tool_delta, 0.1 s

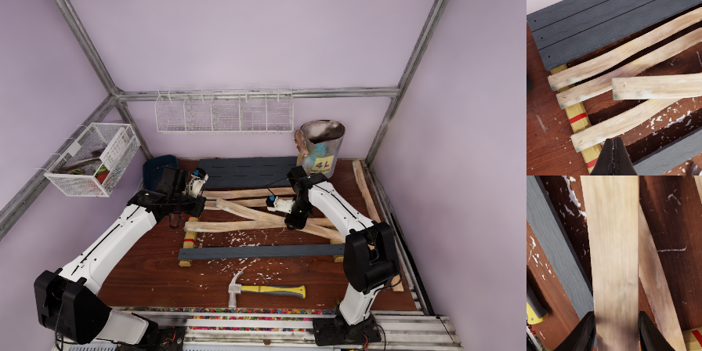R 87 750 413, -22 98 2, 34 5 94, 35. L -235 670 450, 23 81 54, 91 1 -40, 0. Camera 878, -2 76 65, 100 2 0

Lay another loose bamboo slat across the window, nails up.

R576525510504502474465 L500500500
